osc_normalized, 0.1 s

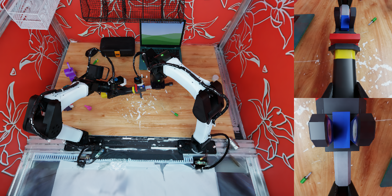R 293 -76 146, 12 6 -99, 99 9 13, 13. L 277 96 118, 16 -83 -54, -99 -12 -11, 33. Camera -154 -33 869, 46 0 -89, 2 -100 1

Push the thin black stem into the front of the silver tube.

[0.000, 0.000, 0.000, 0.000, 0.000, 0.000, 0.88, 0.000, 0.000, 0.000, 0.000, 0.000, 0.000, 0.57]
